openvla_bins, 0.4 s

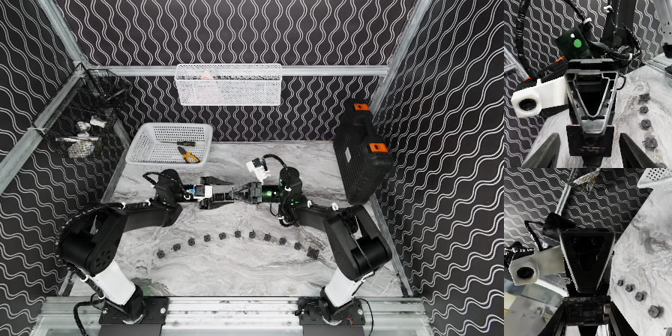R -58 83 770, -100 1 2, 2 19 98, 37. L -72 81 771, 100 -1 -2, 0 98 -18, 56. Camera 879, 0 -63 -78

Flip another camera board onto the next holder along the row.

150 129 128 135 146 124 86 109 129 129 118 111 126 158
